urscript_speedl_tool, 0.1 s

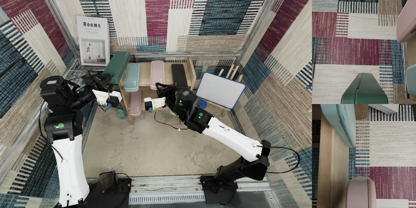R 6 440 449, -56 1 83, -1 -100 1, 19. L -173 337 392, 62 1 78, 1 100 -2, 26. Camera 904, 0 79 62, 100 1 0

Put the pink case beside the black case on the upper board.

speedl(in_tool([-0.058, -0.037, 0.055, 0.04, -0.11, 0.02]), a=5) # right
rq_move(255) # right
speedl(in_tool([0.000, 0.000, 0.000, 0.00, 0.00, 0.00]), a=5) # left
rq_move(255) # left
